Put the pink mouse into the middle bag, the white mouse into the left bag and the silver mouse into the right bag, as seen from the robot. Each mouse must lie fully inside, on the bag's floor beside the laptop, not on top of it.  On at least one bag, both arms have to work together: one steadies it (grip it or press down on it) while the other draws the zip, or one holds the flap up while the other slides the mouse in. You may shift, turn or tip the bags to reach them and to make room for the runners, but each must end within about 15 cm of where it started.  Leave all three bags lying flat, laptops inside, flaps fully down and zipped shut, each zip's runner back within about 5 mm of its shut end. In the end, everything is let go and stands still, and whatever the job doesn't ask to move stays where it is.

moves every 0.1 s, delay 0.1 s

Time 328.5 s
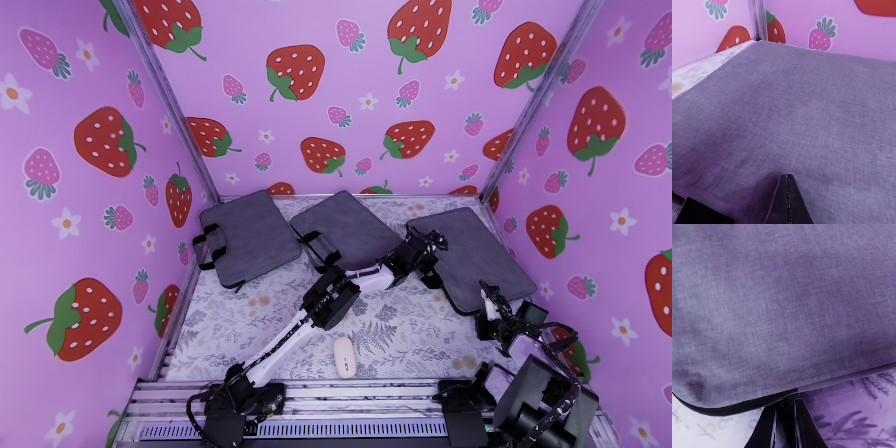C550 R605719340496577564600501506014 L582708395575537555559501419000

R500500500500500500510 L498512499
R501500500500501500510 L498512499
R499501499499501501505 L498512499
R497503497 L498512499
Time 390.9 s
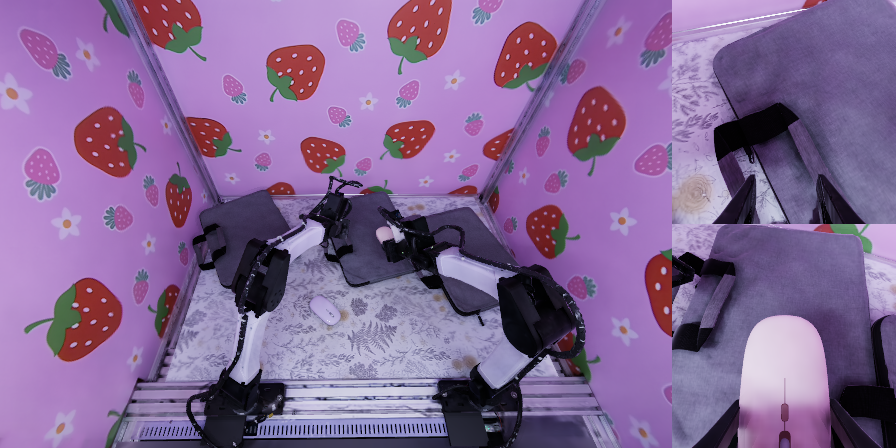C550 R541693389474571565592499538058 L498697414514575564598500479043

R510496478505503504500 L504510501502477502505
R509499481504503503500 L501512503501480502500
R510498479504503503500 L504519500499479503505
R512499477504503503500 L502526497498477504505
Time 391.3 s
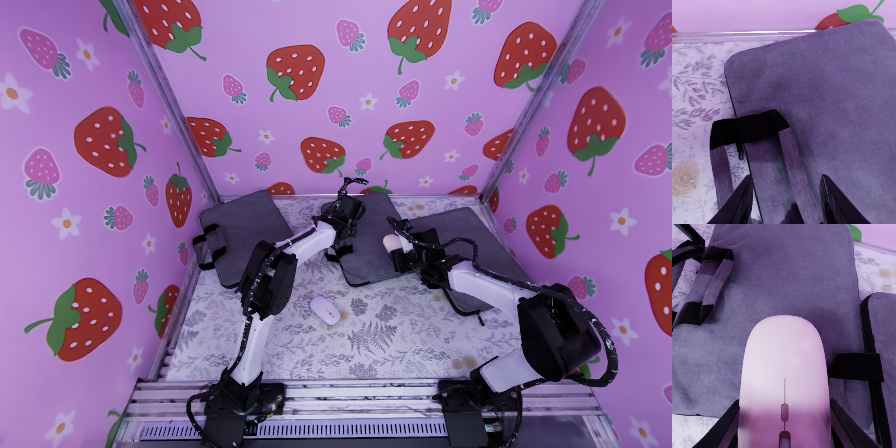C550 R545691382474569568593499536058 L502694414505571570600498496049

R510503479503503502500 L499526498497481505500
R511502477503503502500 L500526495497479505506
R512502475503503502500 L500525494497476505506
R510505478502503502500 L498522496498480505500
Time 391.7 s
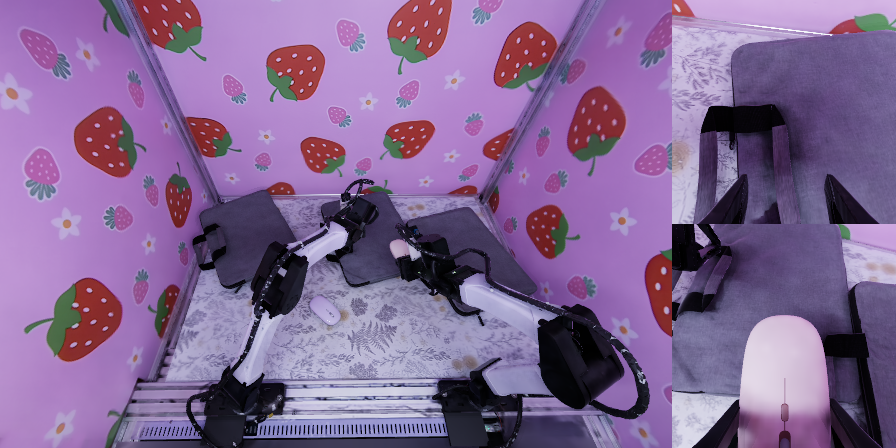C550 R550691373476568569594499534058 L506695414492570571599496515057

R511505477501503501500 L493524494497487507500
R509505480501503501500 L486525493495492508500
R511508477 L486523498495495508500
R508508484 L488523499495496507500
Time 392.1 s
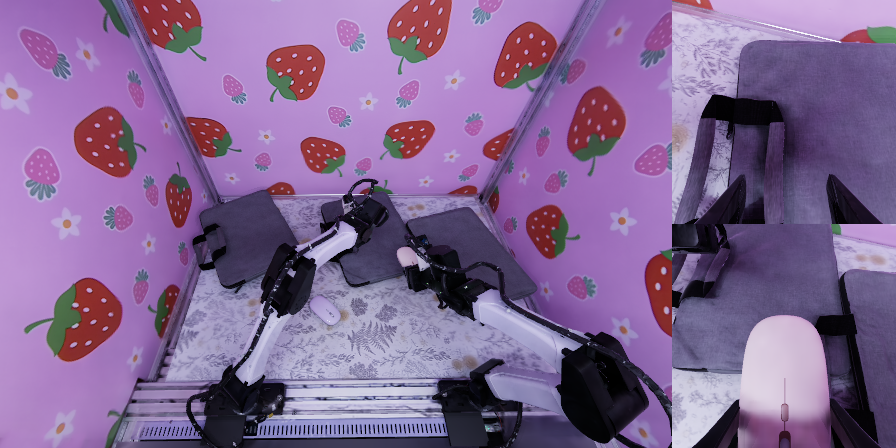C550 R554690366477567571595499532058 L507695412486570570597496523057

R506508487 L490522500496497507500
R505509489500502501500 L491520499496498506500
R506509488 L494513499497499504500
R505508490 L497504500
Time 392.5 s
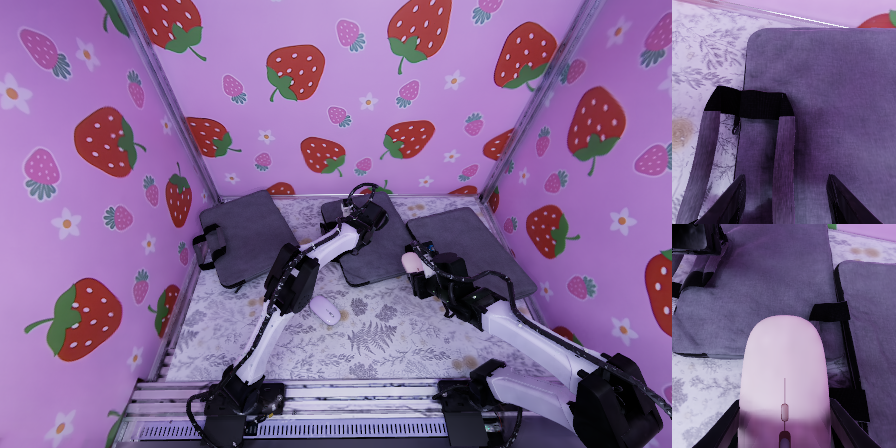C550 R556690361477567571595499531058 L505701412481572567597502525057

R503507492 L499498502
R503508492 L500496502
R503508492500502500500 L500498502
R503508492
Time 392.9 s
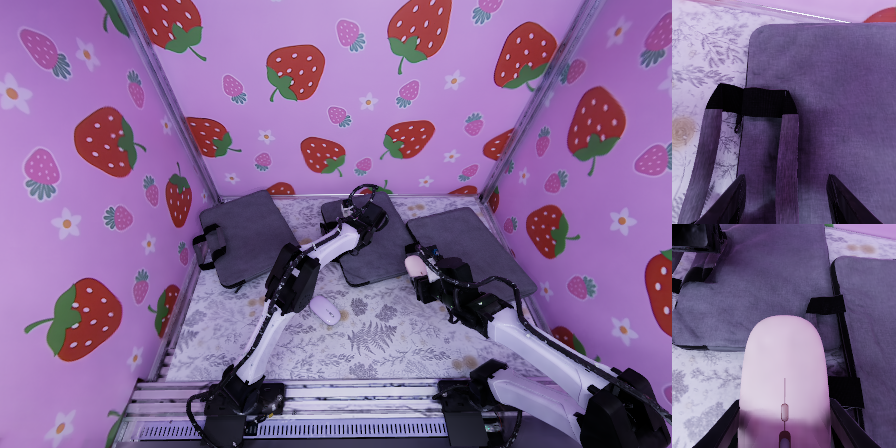C550 R558689358478567571595499530058 L505701412481572567597502525057

R502509495
R501509498
R500509500
R499508501
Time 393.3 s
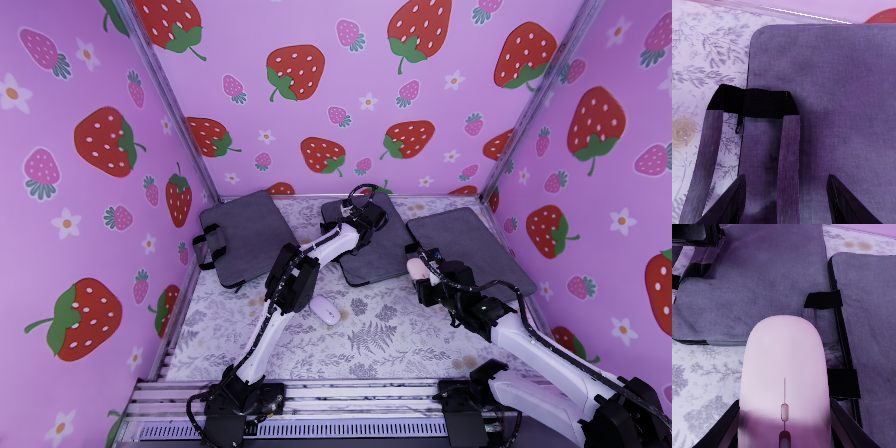C550 R559690357479567571595499530058 L505701412480572567597502526057

R499508501
R498507501
R498505502
R497500504
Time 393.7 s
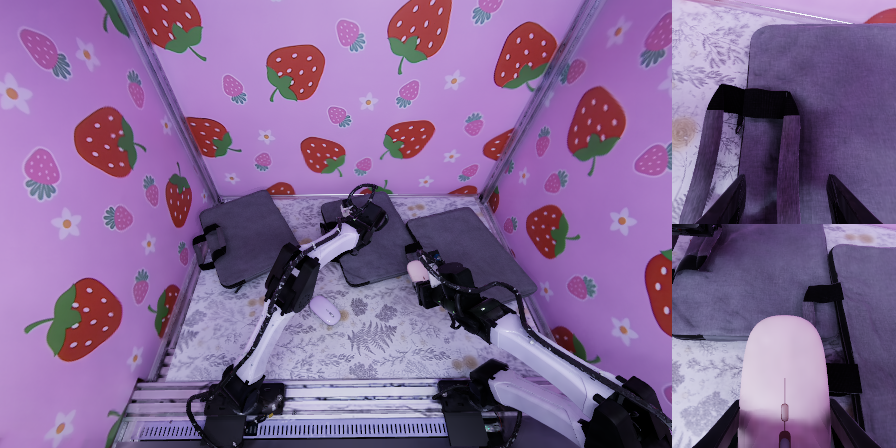C550 R559692356479568570596499529058 L505701412480572567597502526057

R498498505
R498497504
R499499502
hold
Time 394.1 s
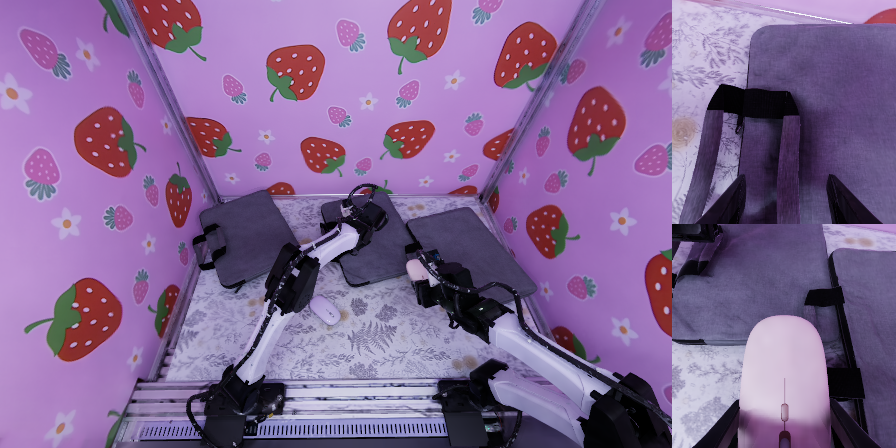C550 R558691357479566572596500529058 L505701412480571567597502526057

hold
L500507506
L499513511
L498515511
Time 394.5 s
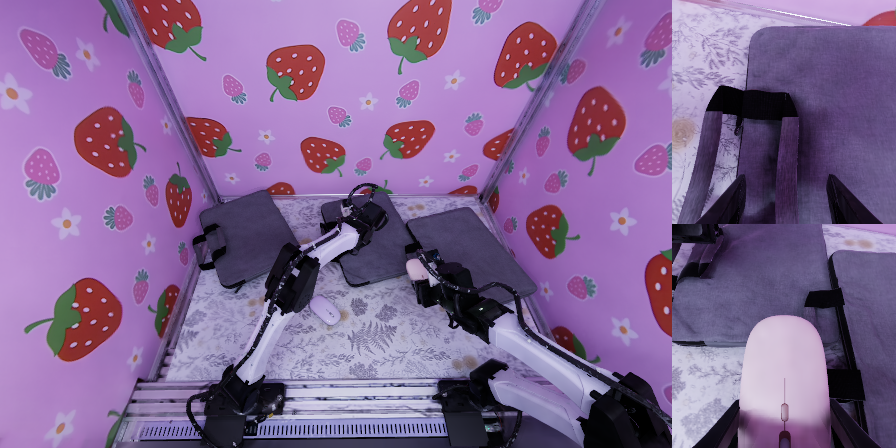C550 R558691357479566572596500529058 L505701413481571568597501526057

L498519507
L500519502
L502517500
L502518498
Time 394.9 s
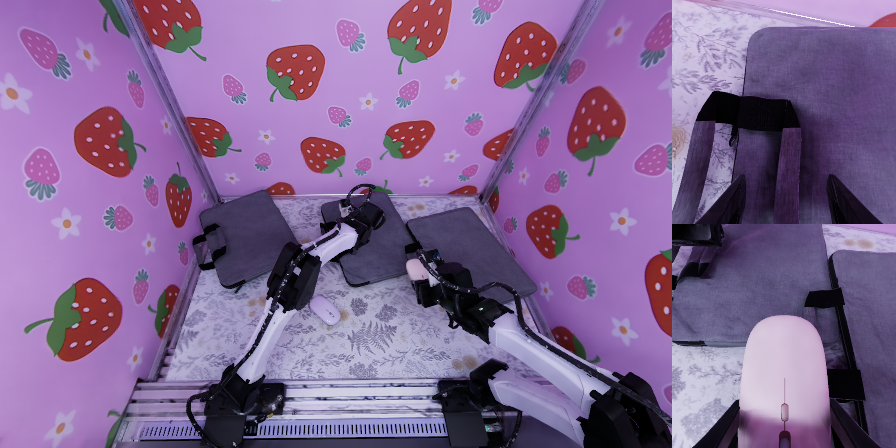C550 R558691357479566572596500529058 L504704416480570569596501527057

L501521497
L499524495497501502500
L499525495497501502500
L498525494497501502500
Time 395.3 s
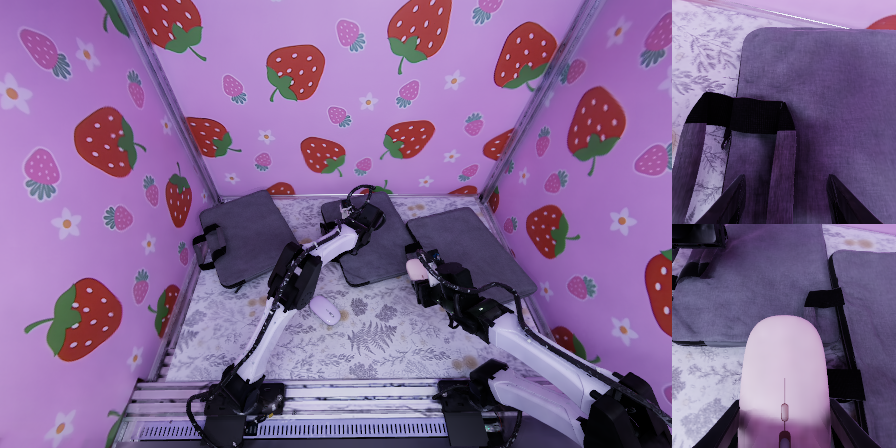C550 R558691357479566572596500529058 L505706417481570569596500527057

L499522495497501502500
L499518495497501502500
L499515495497501502500
L499513495497501501500
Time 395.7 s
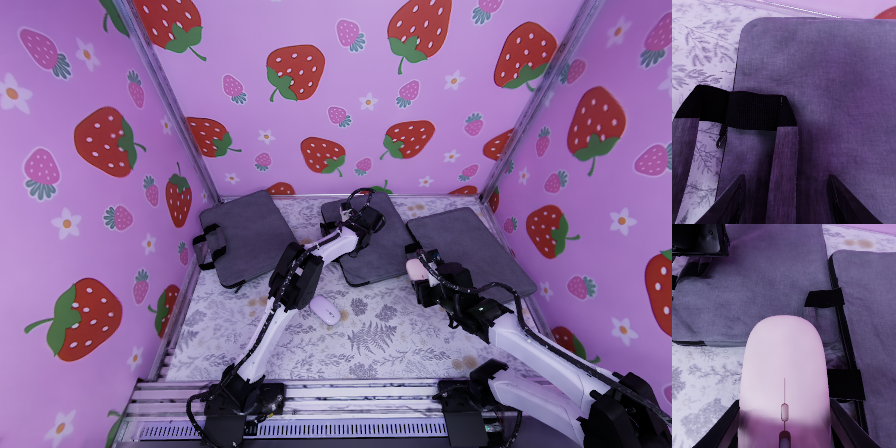C550 R558691357479566572596500529058 L505709417481570569596500527057

L499512495497501501500
L499512495497501501500
L499512495497501501500
L499510496497501501500
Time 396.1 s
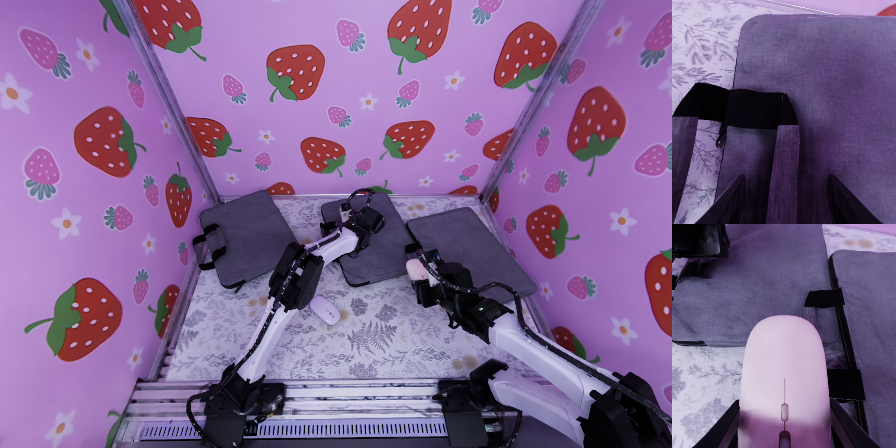C550 R558691357479566572596500529058 L504710416480570568596501526057

L500506497
L500505497
L500505497
L500505497
L500504497
L499504497
L499504498
L499504498
L500504498
L499504498
L499504498
L499504498
L499503498
L499503498
L499503498
L499503498
L500503498
L500502499
L500502499
L499502499
L500502499
L500502499
L500502499
L499502499
L499502499
L499502499
L500501499
L500500499
L500499499500500501494
L499499499500500501494
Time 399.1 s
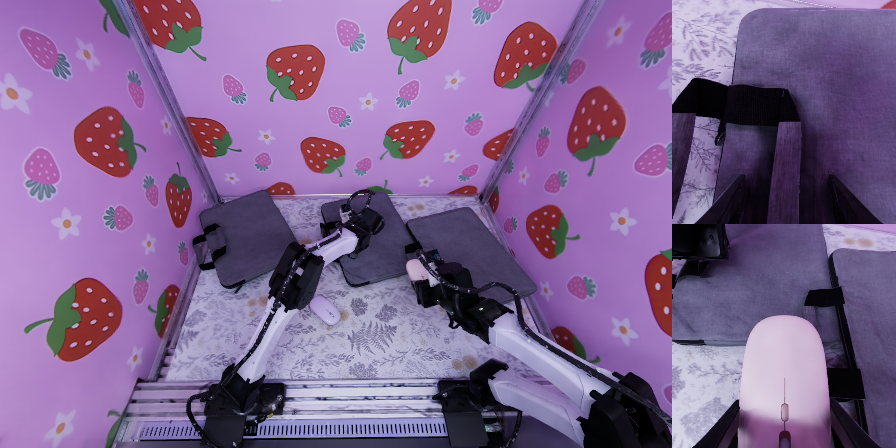C550 R558691357479566572596499529058 L504710416481570568597501526055

L499500499500500501488
L497500499500500501488
L497500499500500501488
L497500499500499501488
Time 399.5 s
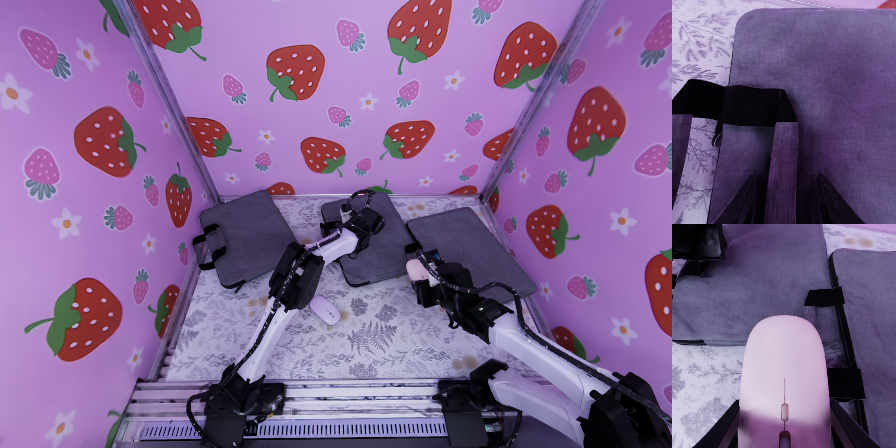C550 R558691357479566572596499529058 L505710416482570569597501525039

L497500498499499501488
L497500498499499501488
L497500498499499501488
L498499498499499500488
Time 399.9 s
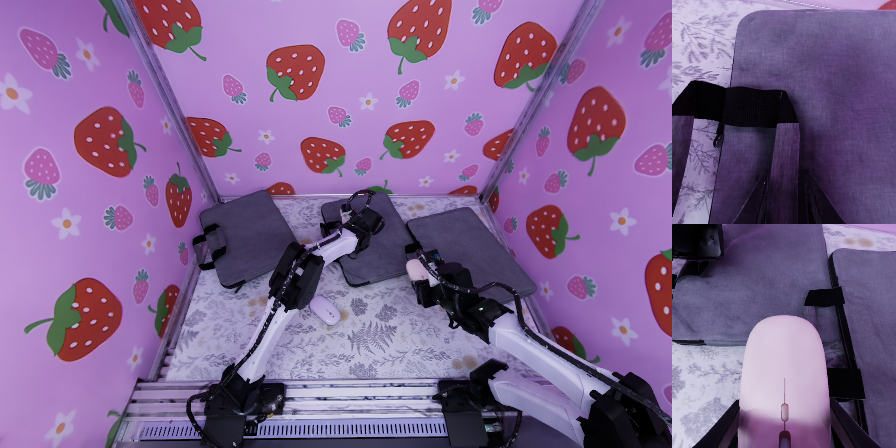C550 R558691357479566572596499529058 L504710416480570569597502526022

L501500499499500499488
L502500499499500498489
L502500499499500498494
L502500499499500498494
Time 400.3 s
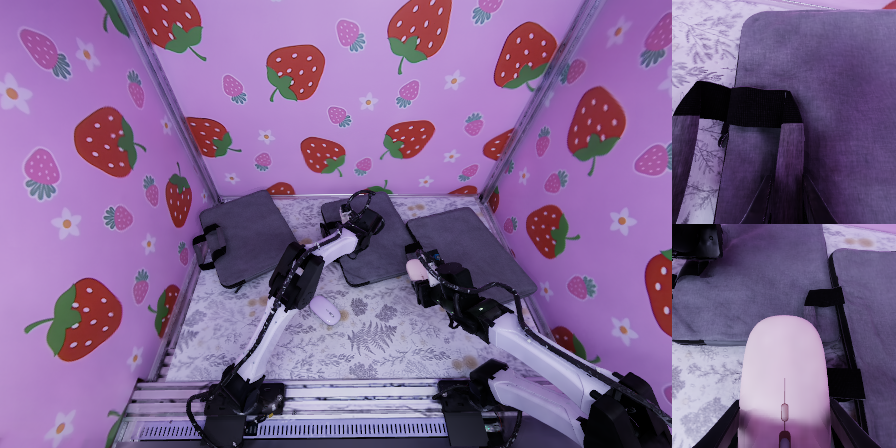C550 R558691357479566572596499529058 L504710416480570569597503526020

L502486499501500494494
L503472499502500489504
L504459499503501484500
L506447500505501481500
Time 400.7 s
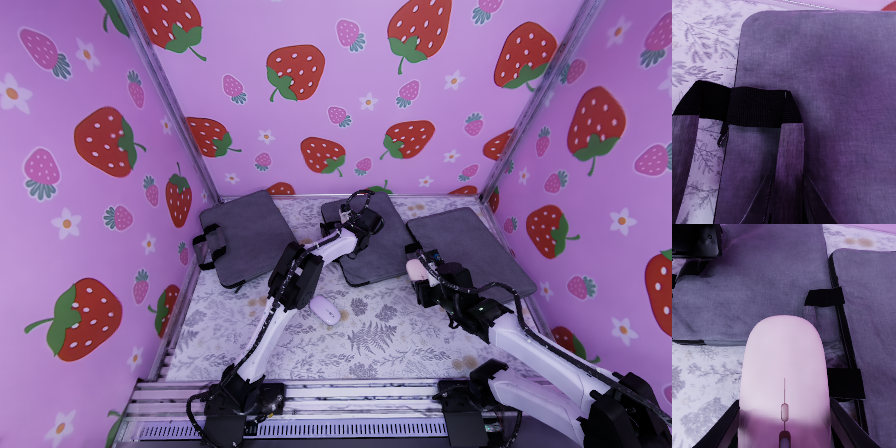C550 R558691357479566572596499529058 L503710416483572568597498526020

L509434502507500480500
L511422506511499479500
L510424509512498483500
L512417510514498481500
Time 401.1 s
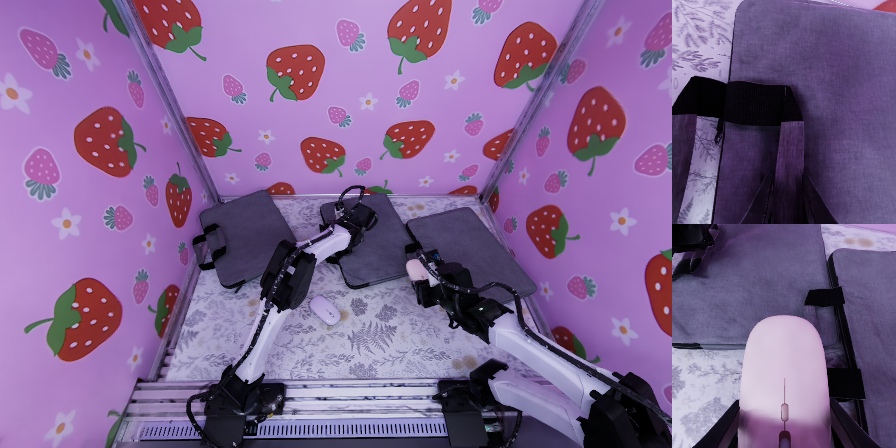C550 R558691357479566572596499529058 L503705414492576564596488526020

L511426510514498484500
L513418512516498481500
L512422513516498483500
L512426513516498485500
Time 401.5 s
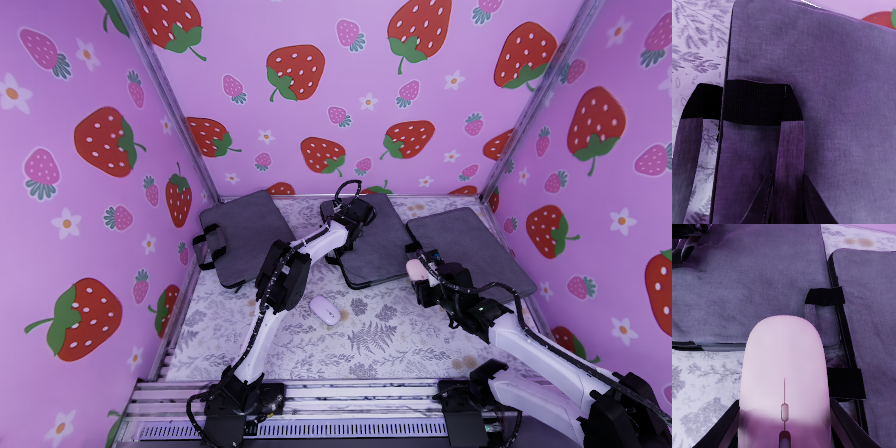C550 R558691357479566572596499529058 L504701413497577564595482527020

L515418514518497482500
L514421515517497483500
L514421515518497484500
L514422515518497485500
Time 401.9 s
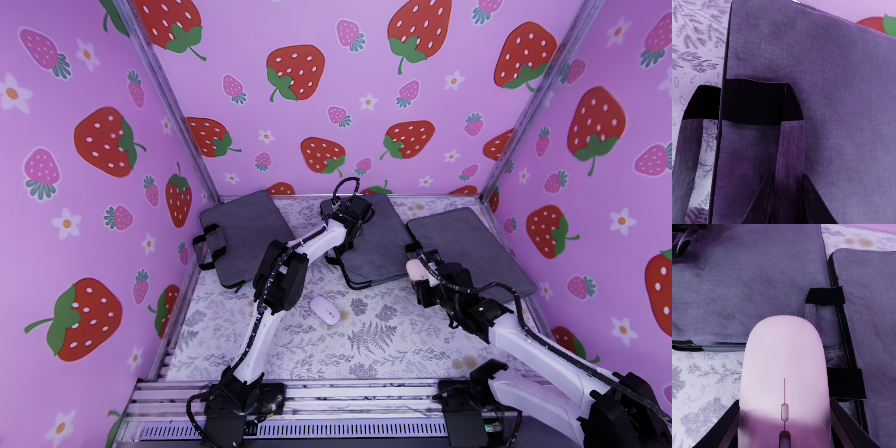C550 R558691357479566572596499529058 L504700413499577563594480527020

L514423515518497485500
L514423515518497485500
L514423515519497485500
L513427515518497486500
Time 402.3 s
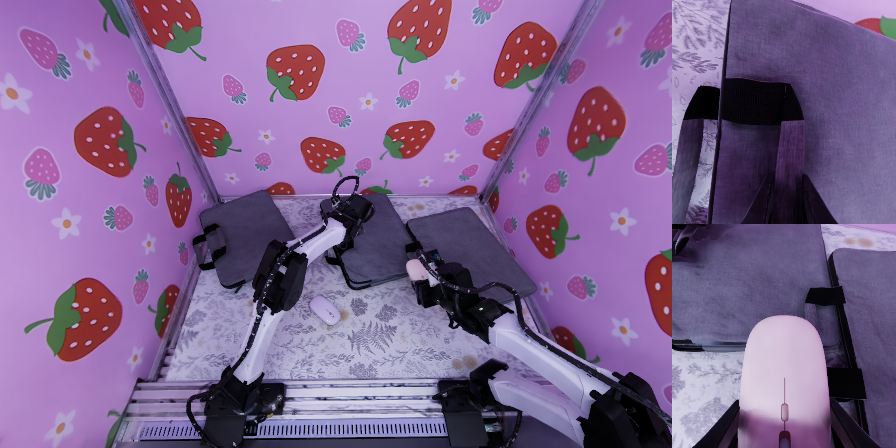C550 R558691357479566572596499529058 L504696413501577564594477527020

L515424516519497483500
L518426517518497481500
L519431517516497480500
R486504496 L519441517514497480500
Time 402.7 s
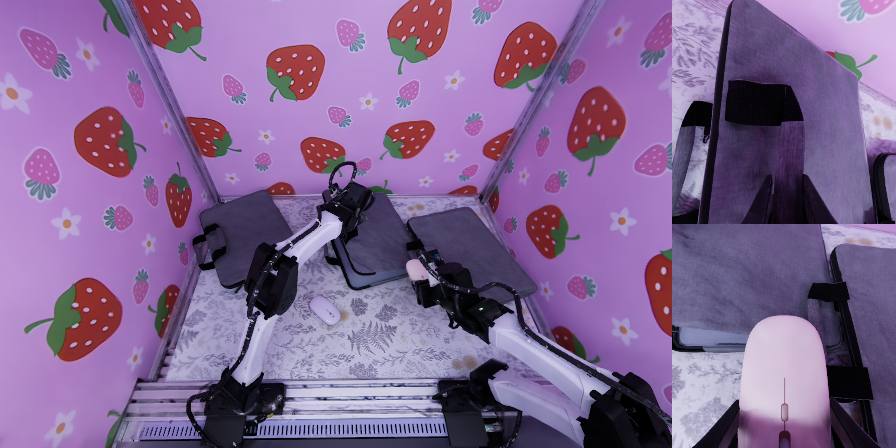C550 R558691357479566572596499529058 L508678414511570570588461525020

R472509492 L519449517513497481500
R471509492 L515463515511497485500
R472508495502504501500 L515466515510497485500
R473505499504507502500 L516465515510497484500
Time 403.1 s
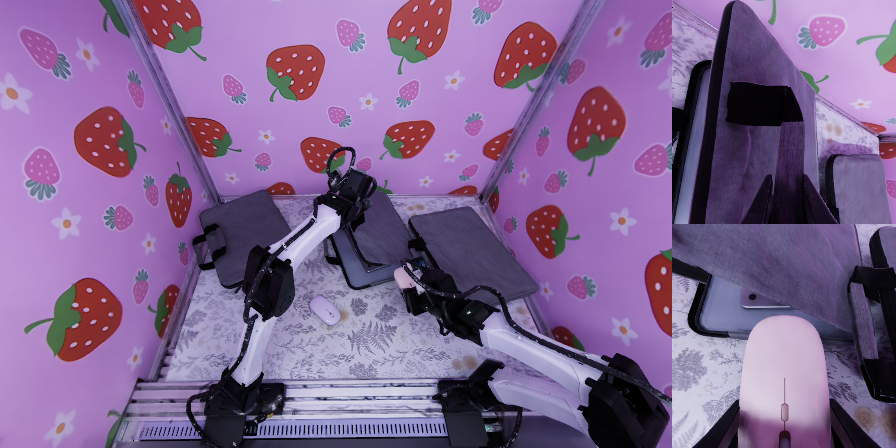C550 R548696352476570567594499535058 L513666416520564575582447523020

R475502500504507503500 L515468515509497485500
R472501500504507503500 L510479514508497489500
R469498502506508504500 L504492512506497495500
R471495504506508504500 L500501511505497499500
